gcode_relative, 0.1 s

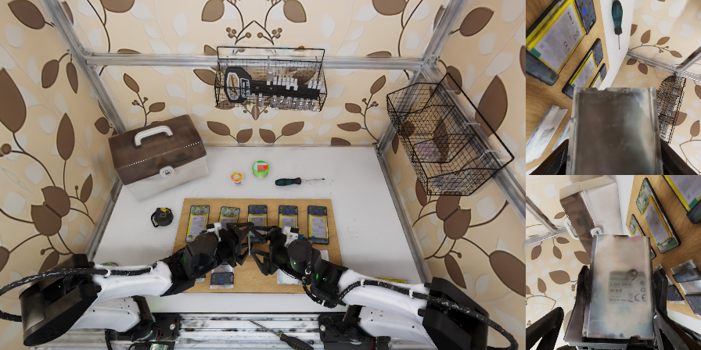R 196 -13 173, 57 78 -26, -41 -1 -91, 84. L 226 3 145, 63 -72 -31, 42 -3 91, 71. Camera -123 -33 894, 61 0 -79, 0 -100 1

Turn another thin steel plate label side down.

T1 G91 G1 X-3.4 Y-6.7 Z0.4 A-0.3 B0.3 C0.3 S84.0
T2 G91 G1 X-2.6 Y3.6 Z-0.5 A0.7 B0.2 C0.1 S66.0
